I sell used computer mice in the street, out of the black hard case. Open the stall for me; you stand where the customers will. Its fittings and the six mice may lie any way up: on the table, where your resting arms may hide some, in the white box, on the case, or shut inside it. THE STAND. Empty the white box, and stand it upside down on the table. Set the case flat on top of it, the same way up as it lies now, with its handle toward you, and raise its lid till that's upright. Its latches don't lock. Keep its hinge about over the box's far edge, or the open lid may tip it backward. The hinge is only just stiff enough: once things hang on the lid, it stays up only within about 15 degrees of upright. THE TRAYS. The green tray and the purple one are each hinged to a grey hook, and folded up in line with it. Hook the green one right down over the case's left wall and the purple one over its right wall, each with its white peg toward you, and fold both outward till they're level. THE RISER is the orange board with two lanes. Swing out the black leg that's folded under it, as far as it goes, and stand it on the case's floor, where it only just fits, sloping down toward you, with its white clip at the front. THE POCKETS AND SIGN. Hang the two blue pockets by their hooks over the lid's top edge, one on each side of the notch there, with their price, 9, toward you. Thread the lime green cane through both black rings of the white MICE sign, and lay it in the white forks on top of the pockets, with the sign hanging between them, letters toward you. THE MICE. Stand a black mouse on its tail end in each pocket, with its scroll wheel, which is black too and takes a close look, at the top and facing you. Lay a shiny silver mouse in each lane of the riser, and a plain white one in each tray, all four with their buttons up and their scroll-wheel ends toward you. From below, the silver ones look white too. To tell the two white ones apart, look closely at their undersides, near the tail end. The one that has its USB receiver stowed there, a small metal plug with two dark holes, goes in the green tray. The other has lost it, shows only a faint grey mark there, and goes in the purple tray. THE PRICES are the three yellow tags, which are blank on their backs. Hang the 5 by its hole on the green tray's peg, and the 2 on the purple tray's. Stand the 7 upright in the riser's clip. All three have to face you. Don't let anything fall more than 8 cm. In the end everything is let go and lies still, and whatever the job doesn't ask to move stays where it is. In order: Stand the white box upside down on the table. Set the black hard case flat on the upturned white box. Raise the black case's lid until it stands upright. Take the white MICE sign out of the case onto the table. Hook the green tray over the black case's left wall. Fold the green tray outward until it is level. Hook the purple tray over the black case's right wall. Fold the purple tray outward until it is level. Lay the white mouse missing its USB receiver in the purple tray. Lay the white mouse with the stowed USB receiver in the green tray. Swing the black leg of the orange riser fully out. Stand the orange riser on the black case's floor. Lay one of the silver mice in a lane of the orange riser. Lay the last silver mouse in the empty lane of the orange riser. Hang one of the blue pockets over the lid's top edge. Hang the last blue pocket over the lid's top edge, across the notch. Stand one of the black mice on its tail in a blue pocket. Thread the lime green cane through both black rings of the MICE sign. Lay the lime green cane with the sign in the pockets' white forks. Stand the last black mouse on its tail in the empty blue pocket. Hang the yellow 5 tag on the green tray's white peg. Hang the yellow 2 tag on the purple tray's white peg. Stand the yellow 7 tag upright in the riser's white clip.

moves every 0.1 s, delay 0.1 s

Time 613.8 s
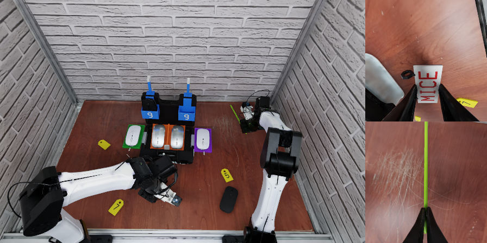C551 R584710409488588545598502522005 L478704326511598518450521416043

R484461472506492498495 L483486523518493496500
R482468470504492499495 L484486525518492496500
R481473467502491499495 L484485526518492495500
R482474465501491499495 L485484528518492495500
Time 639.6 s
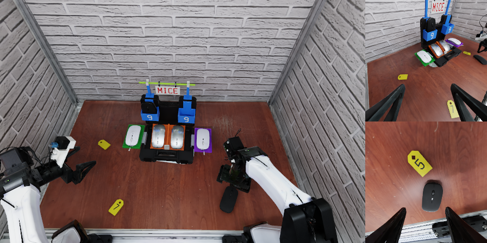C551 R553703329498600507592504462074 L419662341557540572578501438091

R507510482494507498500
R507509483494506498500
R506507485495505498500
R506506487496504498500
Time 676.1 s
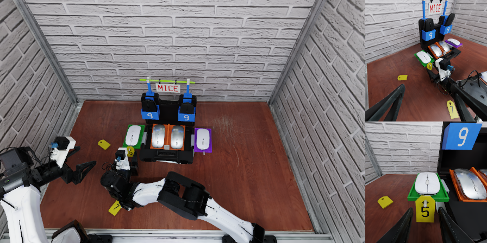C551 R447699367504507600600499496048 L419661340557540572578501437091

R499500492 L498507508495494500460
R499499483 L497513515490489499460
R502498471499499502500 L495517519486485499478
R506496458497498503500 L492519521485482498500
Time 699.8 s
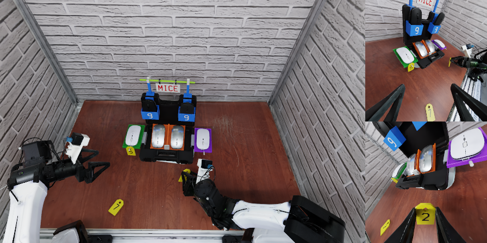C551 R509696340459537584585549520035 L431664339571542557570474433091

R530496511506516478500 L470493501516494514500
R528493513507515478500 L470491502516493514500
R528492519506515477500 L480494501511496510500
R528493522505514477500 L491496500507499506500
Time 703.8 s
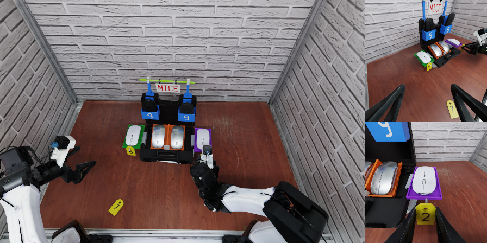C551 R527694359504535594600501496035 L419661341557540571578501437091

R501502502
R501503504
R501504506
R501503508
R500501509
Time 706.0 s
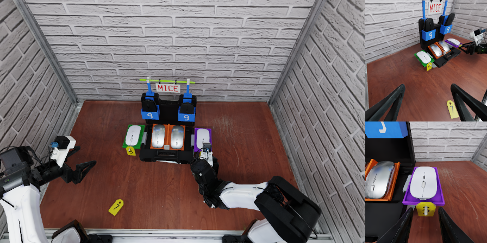C551 R528696362504535594600501496048 L419661341557540571578501437091

R499495485 L503515493488498509460
R501484478500498499500 L504521489483498512478
R504475473499496499500 L503521488481497514500
R510473488498493498500 L501520488481496514500
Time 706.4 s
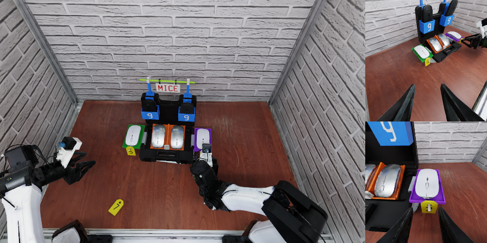C551 R526691360500533594600503499048 L421666339555551566577500436052

R513477504496489495500 L500519488482495513500
R510485515494486493500 L498518489483494512500
R505481519494481493500 L498518489484494512500
R500475518495477495500 L499518489483494513500
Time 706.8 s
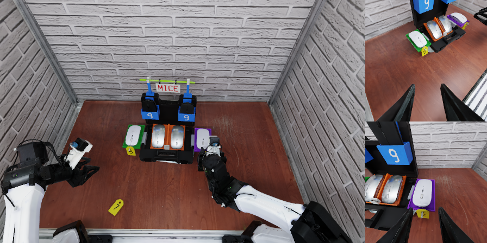C551 R531680362494533594600503505048 L423672336547568556577498437052

R496478513496478496500 L498514491486494511500
R497478509496475497540 L498516491484494513500
R499479506495473497540 L498519491483493514500
R505478500495471497526 L502523489480494515500
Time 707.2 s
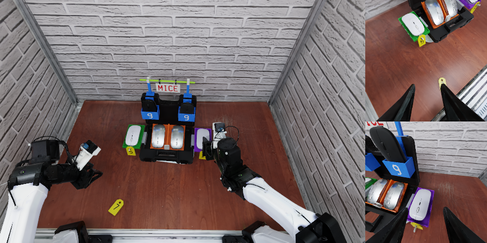C551 R535671370480535592598501521077 L425677333539580545578498438052

R506476493496469498505 L501525488480492516500
R507482479496467498500 L501525488480491517500
R510488468495466498500 L502524488481491518500
R510495458495471499500 L501522489482491517500
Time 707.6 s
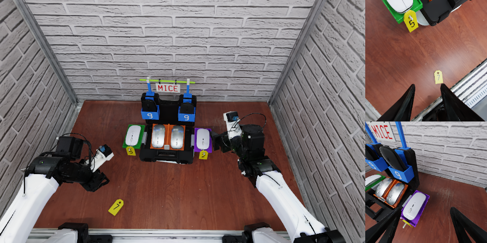C551 R544662372463537585592499540091 L429686329527593527578495438052

R509499453495476500500 L500519491484491515500
R506502452496480501500 L499515493487492514500
R508504452496485501500 L500515493488493513500
R510505452496488502500 L503515492488494513500
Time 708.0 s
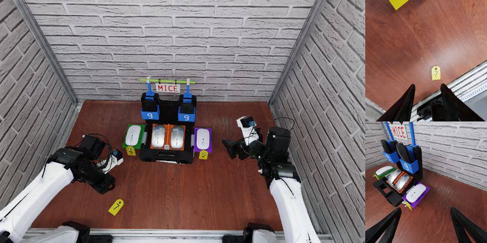C551 R553660362451539578585498553091 L432693326514598511581495441052

R510506453496490502500 L503515492488494513500
R509508454496491503500 L504514492488495513500
R505508457496491504500 L503512493489495512500
R501506461497491504500 L502510493490496511500
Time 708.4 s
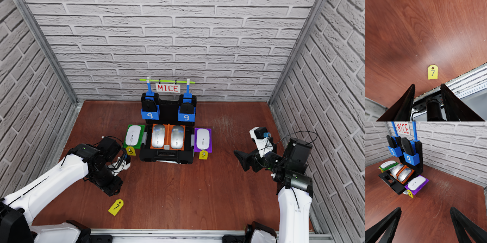C551 R562661350451541577584498555091 L436699324504600498582496443052

R497504466498491504500 L500508493492496509500
R493502472499491504500 L498504494494497508500
R489502480498492505500 L499504494493497508500
R487501487498493506500 L500505494493498508500
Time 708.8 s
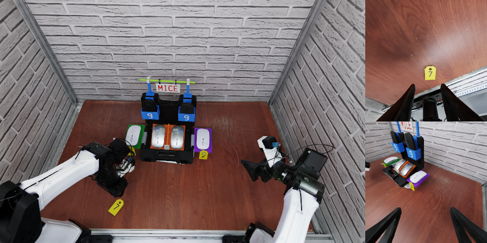C551 R566662343449542575582497557091 L438703322498599490584496446052

R487500490498494506500 L500506493492498509500
R490499493499496506500 L498505493493498508500
R491498494499497506500 L498504494494499508500
R492498495499498506500 L498503494494499508500
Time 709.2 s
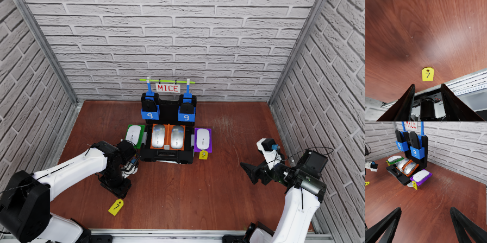C551 R565662341446542573580498560091 L440706321494599484585496447052

R493499496499498505500 L498503493493499508500
R495499497499499503500 L496501494494499507500
R497500498 L495499494496499506500
L494497494497500505500
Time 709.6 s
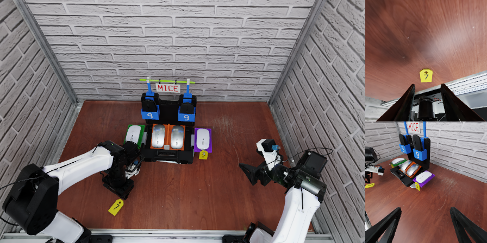C551 R563662340443540572579501561091 L441708321492598480585497448052

L494497495497500505500
L493497495497500505500
L493497495497500505500
L494497495497500504500
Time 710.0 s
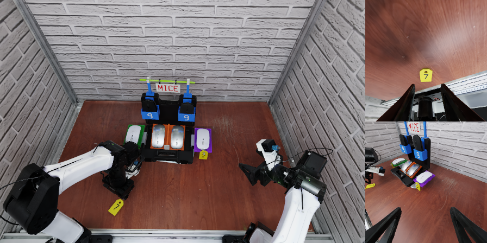C551 R563662340443540572579502561091 L441708321491597479585497448052

L495498496498500503500
L497499498
hold
hold
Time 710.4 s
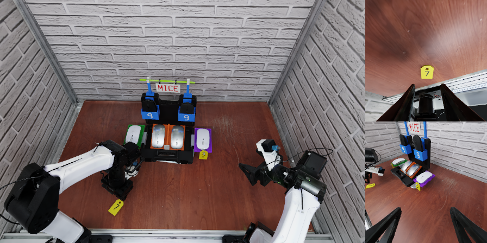C551 R563662340443540572579501561091 L439707319488597477586499448052

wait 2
L500510498
L499519496500501500500
L498520496
L498523495
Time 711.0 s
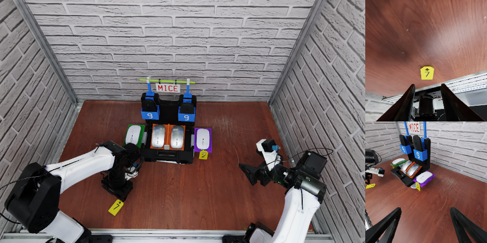C551 R563662340443540572579502561091 L439709318487596477585499448052

L499521498
L499521498
L500517500
L500515500
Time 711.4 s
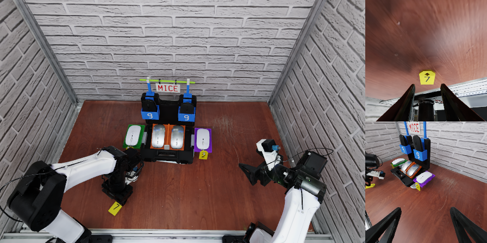C551 R563662340443540572579501561091 L438714317486596476585499448052

L500514500
L499515498
L498515498
L499515498
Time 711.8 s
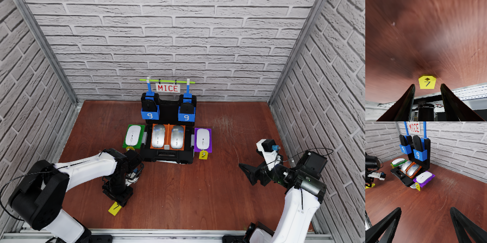C551 R563662340443540572579501561091 L438717317486596476585499448052

L499513499
L499510499
L499507500
L499506499
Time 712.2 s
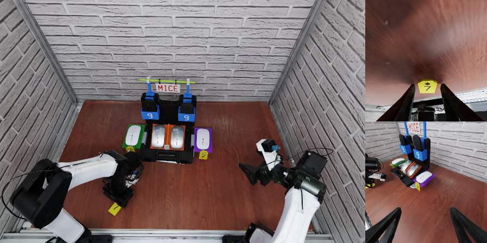C551 R563662340444540572579501561091 L438719316487596477585499448052

L499505499
L499505498
L499504499
L499503500
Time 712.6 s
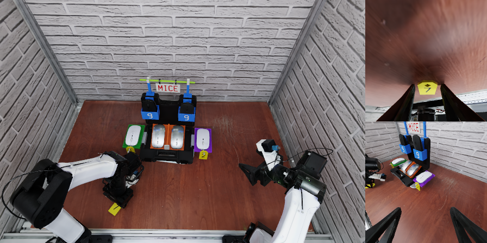C551 R563662340444540572579501561091 L438720316487596477585499448052

hold
hold
hold
L500501500501501500478
L500501500501501500478
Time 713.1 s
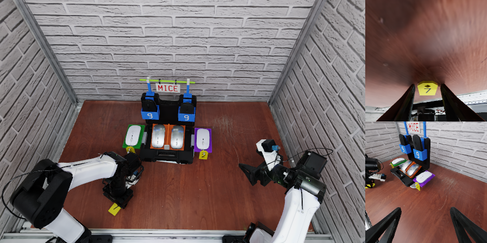C551 R563662340444540572579501561091 L438720316487596477585499447047

L501501500500500500488
L501501500500500499495
L501501500500500499495
L501501500500500499495
L501493500500500499505
L501486500
L501471500
L501456499
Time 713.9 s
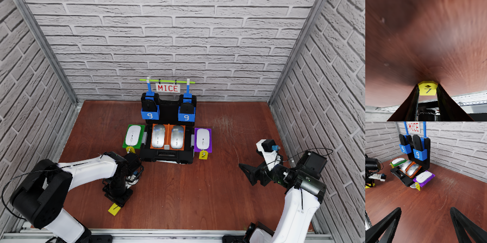C551 R563662340444540572579501561091 L437720316486596477585500447035

L501459500
L499471497
L495485492497500502500
L496489492497500502500
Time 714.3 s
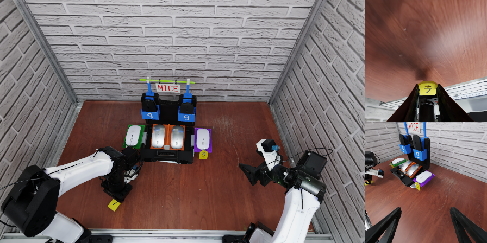C551 R563662340444540572579501561091 L438712318488597480585500447035

L497490495
L498490495
L499491497
L501492500
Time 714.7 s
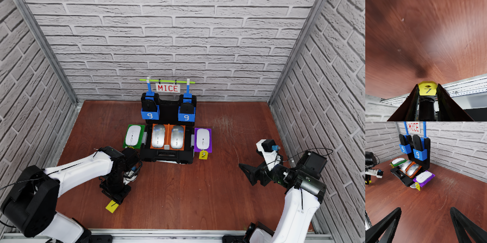C551 R563662340444540572579501561091 L437711316487597478585500447035

L501495501
L501498501
hold
hold
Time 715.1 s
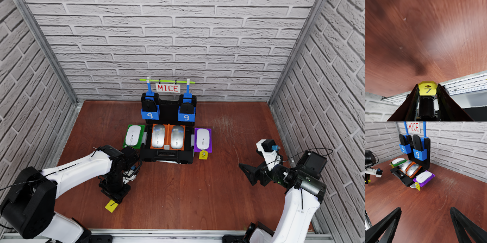C551 R563662340444540572579501561091 L437709316487597478585500447035

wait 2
L509486509507499498500
L516472518514497495500
L522464525519495493500
L522464527521492493500
